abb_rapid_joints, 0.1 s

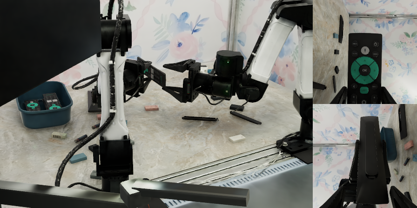R joints 62 96 25 71 24 90, 256 26 174, 79 61 1, 1 1 -100, 64. L joints -21 102 33 67 44 -90, 345 44 166, 42 -91 -1, 2 0 100, 44. Camera -829 658 639, 80 -44 -40, -48 -88 1
T_ROB_R: MoveAbsJ [61.9,95.6,25.5,71.4,23.9,89.8], vmax, fine, tool0;
T_ROB_R: g_MoveTo 64.3;
T_ROB_L: MoveAbsJ [-20.8,101.7,33.5,67.3,44.0,-89.6], vmax, fine, tool0;
T_ROB_L: g_MoveTo 43.8;

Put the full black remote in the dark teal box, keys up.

T_ROB_R: MoveAbsJ [61.1,89.9,20.0,69.0,23.2,89.0], vmax, fine, tool0;
T_ROB_R: g_MoveTo 64.8;
T_ROB_L: MoveAbsJ [-16.7,98.4,34.2,59.7,48.1,-84.8], vmax, fine, tool0;
T_ROB_L: g_MoveTo 29.1;
